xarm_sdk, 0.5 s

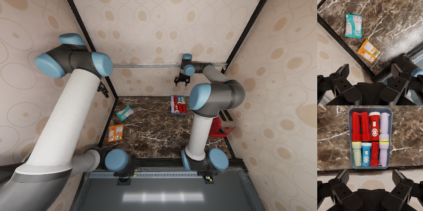R 665 -179 253, 0 0 -100, 6 100 0, 85. L 319 396 468, 0 0 -100, -65 -76 0, 85. Camera -127 56 884, 64 -1 -77, -1 -100 0
right.set_servo_cartesian([664.8, -179.2, 253.0, -179.9, 0.1, 176.4])
right.set_gripper_position(848)
left.set_servo_cartesian([318.7, 395.9, 468.3, -179.9, 0.3, -40.3])
left.set_gripper_position(849)

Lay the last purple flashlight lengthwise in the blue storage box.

finish()
